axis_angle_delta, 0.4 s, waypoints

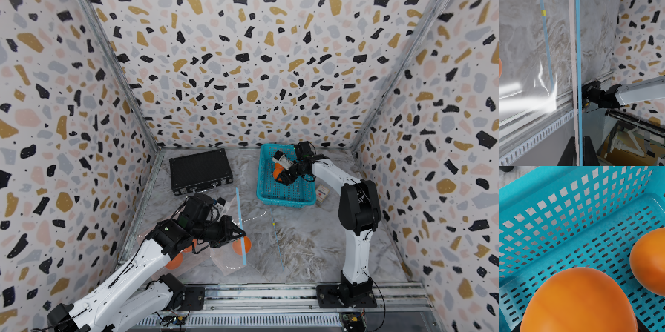R 482 -115 94, 33 46 -82, 78 -62 -4, 63. L 149 71 226, 11 -83 -55, 7 -55 84, 3. Camera -105 64 882, 64 -3 -77, -1 -100 2

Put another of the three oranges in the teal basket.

right position: 1.4 -0.3 -4.7; rotation: -0.41 -0.14 -0.90 3.9; gripper: 6.0
left position: 0.0 0.0 0.0; rotation: 0.50 -0.85 0.17 0.1; gripper: 0.0
